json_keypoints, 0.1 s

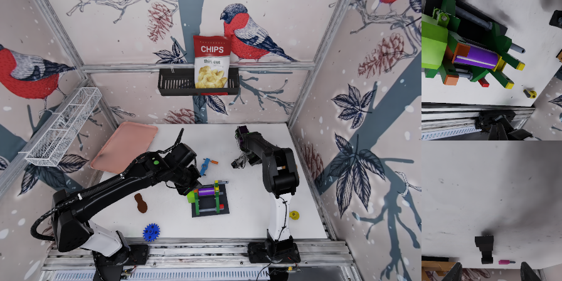R 430 -294 59, 22 -41 -89, 92 38 6, 47. L 207 -10 208, 12 -51 -85, 48 -72 50, 0. Camera -127 -58 881, 64 0 -77, -1 -100 -1
{"right": {"points": [403.4, -245.3, 165.2, 399.1, -306.7, 56.9, 460.8, -281.2, 60.6]}, "left": {"points": [192.3, 50.8, 310.0, 211.9, -17.2, 212.6, 202.4, -2.8, 202.7]}}

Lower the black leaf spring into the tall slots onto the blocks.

{"right": {"points": [403.6, -247.2, 156.1, 397.2, -314.1, 51.2, 459.2, -287.7, 52.2]}, "left": {"points": [188.5, 59.3, 311.9, 206.4, -6.7, 212.7, 196.9, 8.1, 203.2]}}
